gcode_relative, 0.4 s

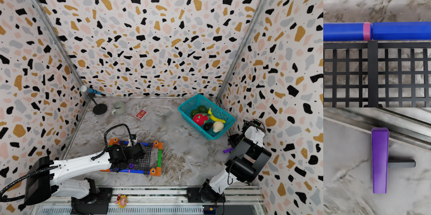R 243 -500 83, 11 5 -99, -95 -29 -12, 37. L 187 97 110, 48 -3 -88, -8 -100 -1, 8. Camera -114 -55 889, 64 -1 -76, 0 -100 1

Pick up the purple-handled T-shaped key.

T1 G91 G1 X2.3 Y0.3 Z-29.3 A0.0 B0.0 C0.0 S37.7
T2 G91 G1 X-0.4 Y0.5 Z-4.2 A0.1 B-0.1 C0.2 S0.0
